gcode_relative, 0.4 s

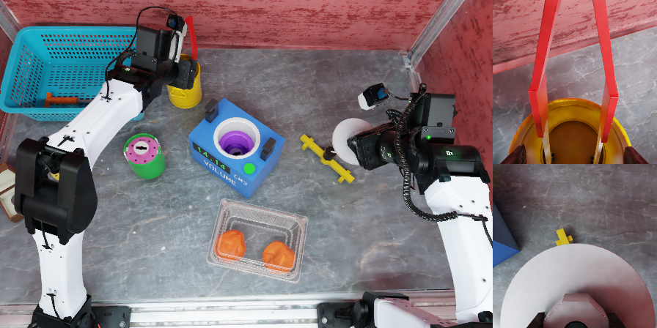R 345 -279 206, 56 22 -80, 37 -93 0, 36. L 581 112 140, 72 -24 -66, -31 -95 0, 61. Camera 13 2 851, 39 -6 -92, -2 -100 6

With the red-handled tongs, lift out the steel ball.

T1 G91 G1 X0.0 Y0.0 Z0.0 A0.0 B0.0 C0.0 S26.0
T2 G91 G1 X-2.8 Y1.2 Z7.3 A-0.1 B-0.4 C-0.5 S62.3
